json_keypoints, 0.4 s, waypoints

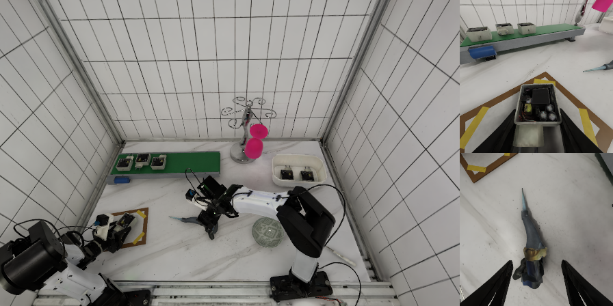R 259 8 76, 22 44 -87, 87 -49 -3, 73. L 263 350 28, 79 -47 -39, -50 -87 4, 59. Camera -135 -68 860, 67 -4 -74, -9 -100 -2
{"right": {"points": [233.3, -44.2, 180.4, 219.0, 30.7, 76.8, 299.8, -14.6, 74.3]}, "left": {"points": [168.4, 406.6, 75.5, 243.6, 316.0, 29.6, 282.9, 384.7, 26.7]}}

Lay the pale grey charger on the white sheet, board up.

{"right": {"points": [236.5, -35.7, 175.9, 222.6, 45.8, 77.6, 306.2, 8.0, 77.2]}, "left": {"points": [167.3, 403.8, 64.9, 233.4, 298.2, 23.1, 290.5, 388.8, 21.8]}}
